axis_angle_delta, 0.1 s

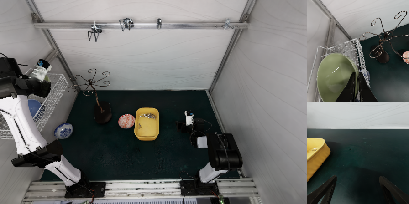R 388 -267 65, 84 29 -45, 26 -96 -13, 94. L 365 446 431, 77 11 -63, -16 -92 -36, 6. Camera -136 -46 883, 65 -2 -76, -2 -100 1

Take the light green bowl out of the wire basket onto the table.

right position: 0.0 0.0 0.0
left position: -1.6 -3.4 5.0; rotation: 0.50 -0.87 -0.01 10.1; gripper: 0.0
